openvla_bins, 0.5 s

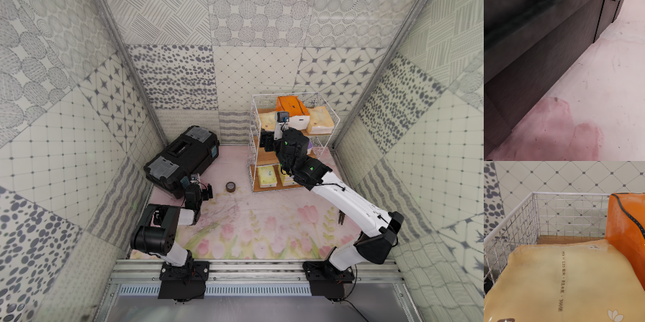R 118 -122 678, -16 -70 69, 99 -12 11, 81. L -224 139 955, -7 -38 92, 100 -9 4, 93. Camera 892, 1 -63 -77

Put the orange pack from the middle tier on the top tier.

130 128 127 128 128 129 255 128 128 128 128 128 128 255
